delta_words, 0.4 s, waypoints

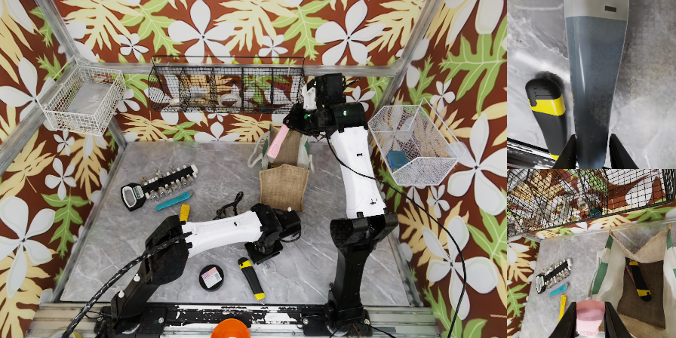R 111 512 592, -44 64 64, 86 50 9, 24. L 33 825 294, -1 100 -1, 89 2 45, 28. Camera 886, 0 78 63, 100 0 0

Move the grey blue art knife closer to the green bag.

R right 6 up 14 away 23 tipaway 7 cw 1 tipright 2 close 24 L right 23 down 20 near 8 ccw 8 tipleft 1 close 28
